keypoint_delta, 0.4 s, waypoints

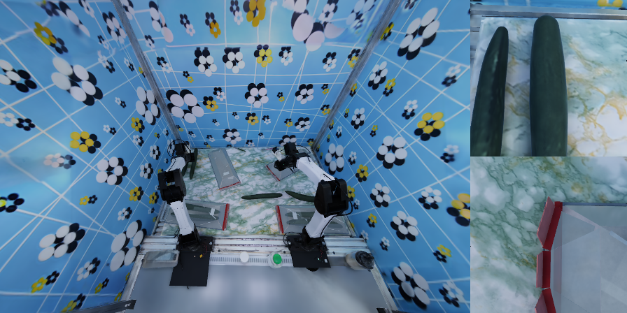R 255 771 568, -24 86 46, 87 -1 49, 30. L -370 801 691, -3 71 70, 100 1 4, 49. Camera 915, -3 76 65, 100 4 0

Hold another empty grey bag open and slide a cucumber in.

R483582532506502500497503494 L495582521497501497506501499
